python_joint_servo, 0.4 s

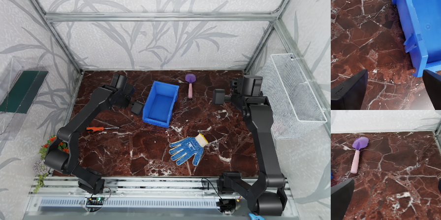R joints -1 69 74 -44 1 1, 350 -312 292, 77 -2 -64, -3 -100 0, 86. L joints -21 94 81 -49 4 7, 370 148 169, 41 -23 -89, -48 -88 0, 56. Camera -82 -36 908, 49 1 -87, 1 -100 -1
right.servo_j([-0.017, 1.206, 1.284, -0.767, 0.012, 0.010])
right.gripper.move(0.086)
left.servo_j([-0.374, 1.646, 1.410, -0.856, 0.065, 0.116])
left.gripper.move(0.056)

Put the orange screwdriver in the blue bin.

left.servo_j([-0.075, 1.630, 1.387, -1.097, 0.110, 0.924])
